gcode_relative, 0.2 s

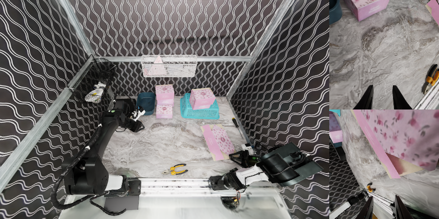R 119 -354 80, 39 65 -64, -46 -46 -75, 30. L 307 202 178, 23 -51 -83, -61 -74 29, 30. Camera -60 72 799, 63 -3 -78, -5 -100 0

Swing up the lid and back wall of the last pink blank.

T1 G91 G1 X0.5 Y0.5 Z0.7 A0.2 B0.0 C-0.1 S29.5
T2 G91 G1 X0.0 Y0.0 Z0.0 A0.0 B0.0 C0.0 S30.1
